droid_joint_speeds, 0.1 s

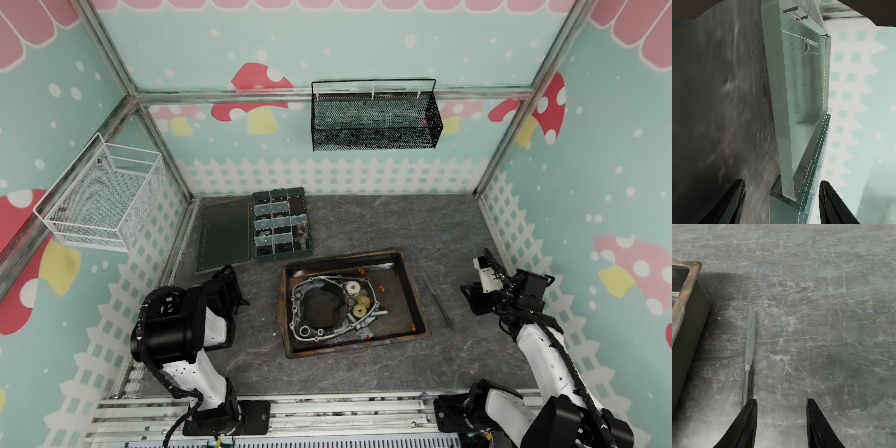R joints -21 61 32 -19 -25 -23, 291 -339 115, 71 18 -68, 23 -97 -2, 34. L joints 10 104 18 63 1 -90, 375 367 42, 91 14 -40, 39 7 92, 51. Camera -86 55 886, 62 -2 -79, -1 -100 1

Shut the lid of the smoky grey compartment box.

[-0.11, 0.02, 0.09, -0.13, -0.08, -0.09, 0.62, 0.00, 0.06, 0.01, 0.07, -0.02, -0.01, 0.43]
